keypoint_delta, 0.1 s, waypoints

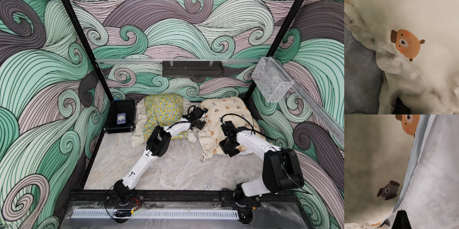R 326 808 390, 10 99 7, 42 3 -91, 0. L 208 837 642, 47 73 50, 73 1 -69, 0. Camera 866, -1 75 66, 100 1 0

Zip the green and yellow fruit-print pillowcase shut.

R500481494511499496510498496 L498467505509492503510492503
